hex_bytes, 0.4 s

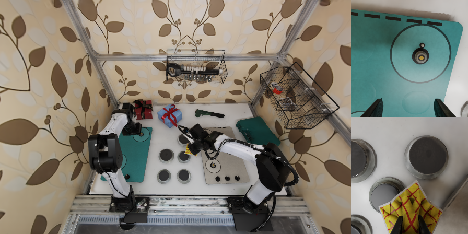R 88 790 406, -28 90 33, 76 0 65, 18. L -272 781 499, -1 98 19, 100 0 6, 62. Camera 888, -1 78 63, 100 1 0

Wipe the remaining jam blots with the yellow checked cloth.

C766B4A1C872802723FFF800800800800800800560
